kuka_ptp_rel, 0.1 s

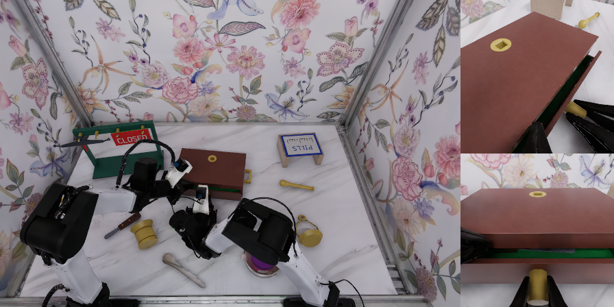R joints 62 129 62 33 65 32, 349 28 34, 96 -12 -24, -12 -99 0, 18. L joints -18 103 46 19 34 21, 381 83 69, 46 -73 -51, -84 -55 3, 0. Camera -144 -53 865, 64 0 -77, -1 -100 0

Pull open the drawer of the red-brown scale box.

R: PTP_REL {A1 0.92, A2 -0.25, A3 -0.33, A4 -0.89, A5 0.81, A6 1.13}
R: GRIP(12.0)
L: PTP_REL {A1 0.01, A2 0.04, A3 0.05, A4 -0.06, A5 0.09, A6 0.00}
